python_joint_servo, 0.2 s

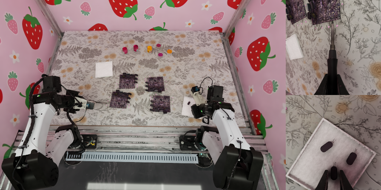R joints -8 48 18 -39 -10 -27, 174 -299 19, 39 13 -91, 34 -94 1, 20. L joints 11 45 32 -54 22 111, 181 277 92, 42 -30 -86, -86 16 -48, 15. Camera -168 -40 832, 46 2 -89, 2 -100 -2
right.servo_j([-0.133, 0.846, 0.318, -0.677, -0.169, -0.478])
right.gripper.move(0.020)
left.servo_j([0.199, 0.791, 0.562, -0.946, 0.378, 1.938])
left.gripper.move(0.015)

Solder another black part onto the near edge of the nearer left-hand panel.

right.gripper.move(0.000)
left.gripper.move(0.000)
